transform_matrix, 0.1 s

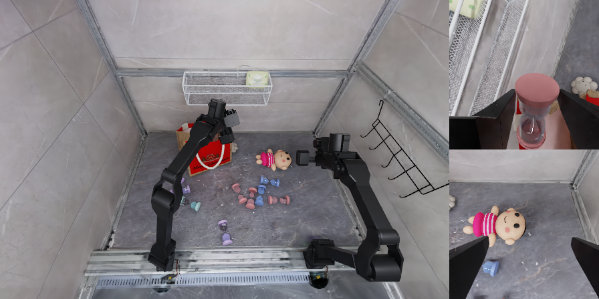R 353 -314 271, 74 -3 -67, -2 -100 1, 86. L 514 54 328, 81 -33 -48, -58 -31 -76, 39. Camera -122 81 885, 63 -2 -77, -1 -100 2
right matrix: 0.675 -0.023 0.738 0.353 -0.005 -1.000 -0.026 -0.314 0.738 0.014 -0.674 0.271; gripper: 0.086
left matrix: -0.102 -0.576 0.811 0.514 -0.893 -0.306 -0.329 0.054 0.438 -0.758 -0.484 0.328; gripper: 0.039

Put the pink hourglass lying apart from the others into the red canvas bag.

right matrix: 0.674 -0.023 0.739 0.353 -0.006 -1.000 -0.026 -0.314 0.739 0.013 -0.674 0.271
left matrix: -0.067 -0.580 0.812 0.518 -0.877 -0.354 -0.326 0.061 0.476 -0.734 -0.485 0.326; gripper: 0.033
